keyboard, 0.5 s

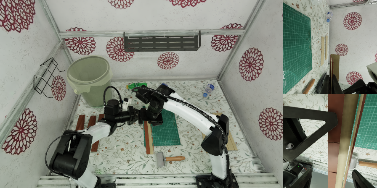R 17 678 365, -24 97 -3, 97 24 7, 70. L -5 702 443, 91 25 32, 26 -97 1, 4. Camera 878, -1 77 64, 100 2 0

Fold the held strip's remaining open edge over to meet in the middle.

R> d1 f11 x1 L> x4
